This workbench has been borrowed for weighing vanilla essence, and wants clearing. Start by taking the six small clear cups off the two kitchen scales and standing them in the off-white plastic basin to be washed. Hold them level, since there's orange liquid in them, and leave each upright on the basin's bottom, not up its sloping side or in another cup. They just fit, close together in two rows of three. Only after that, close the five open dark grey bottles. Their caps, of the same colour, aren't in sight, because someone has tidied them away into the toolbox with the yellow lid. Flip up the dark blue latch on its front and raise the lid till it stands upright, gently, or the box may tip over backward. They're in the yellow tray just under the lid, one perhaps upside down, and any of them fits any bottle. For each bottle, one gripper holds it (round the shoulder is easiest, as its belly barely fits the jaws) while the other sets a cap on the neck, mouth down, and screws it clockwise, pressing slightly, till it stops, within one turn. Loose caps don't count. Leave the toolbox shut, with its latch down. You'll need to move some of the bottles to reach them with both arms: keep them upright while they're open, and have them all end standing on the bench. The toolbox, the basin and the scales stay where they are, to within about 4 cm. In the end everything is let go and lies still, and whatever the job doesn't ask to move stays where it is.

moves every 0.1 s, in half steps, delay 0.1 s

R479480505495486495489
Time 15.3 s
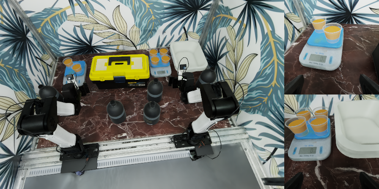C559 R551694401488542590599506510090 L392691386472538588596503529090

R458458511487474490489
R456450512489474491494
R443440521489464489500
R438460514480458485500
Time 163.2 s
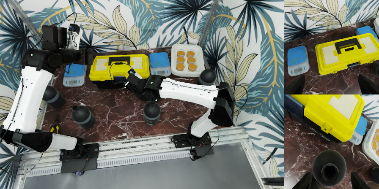C559 R500665363496572569579460546062 L431621380516564576598499480086

R491512505495496507500
R491512505495496507500
R489510505497496508500
R490508501497496508500
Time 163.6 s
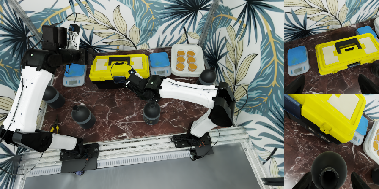C559 R501667365496572569580460546062 L431621380516564576598499480086

R490504499497496506500
R490500497495496505500
R491498495495496505500
R491498495495496505500
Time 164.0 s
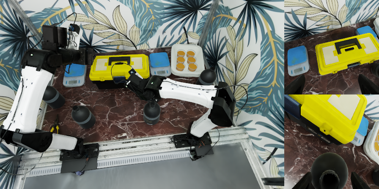C559 R501668365496572569580460546062 L431621380516564576598499480086

R491498495495496505500
R493498495497496506500
R494496497497498506500
R496496499
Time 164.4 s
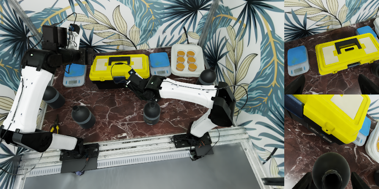C559 R500669365494573568579462548062 L431621380516564576598499480086

R498494500
R500494500
R500492500
R500492500
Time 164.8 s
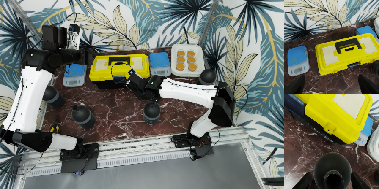C559 R499669364493574567579463548062 L431621380516564576598499480086

R500494500
R500494500
hold
hold
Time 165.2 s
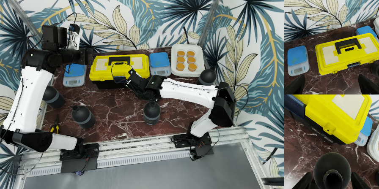C559 R500668364493574567580464548062 L431621380516564576598499480086

hold
R500498502502500500460
R500498502502500500460
R500498500502500500464
R500498500502500500483
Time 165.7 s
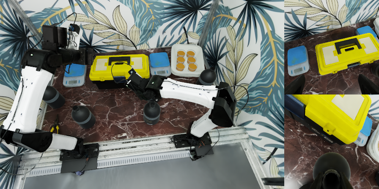C559 R500668364493574567580464548025 L431621380516564576598499480086

R500498502502500500483
R502498502502500500483
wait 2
R517486508497500510490
R532474516493500519490
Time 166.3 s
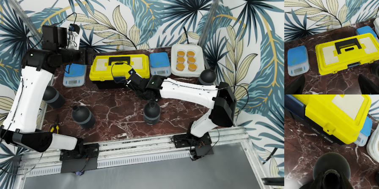C559 R500668364493574567580464548025 L431621380516564576598499480086

R546464522488500529490
R548456522488498531490
R541448524492496533490
R533444523493494535490
